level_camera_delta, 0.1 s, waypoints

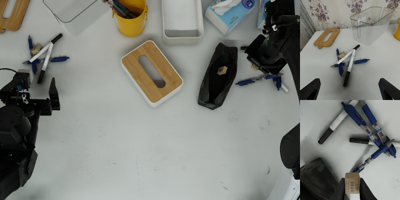R 330 787 294, 8 100 5, 72 -3 -69, 20. L -298 761 230, -5 37 93, 99 13 0, 89. Camera 868, 2 97 23, 100 -2 0

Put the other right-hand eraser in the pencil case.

R496468501507499498495 L500500500
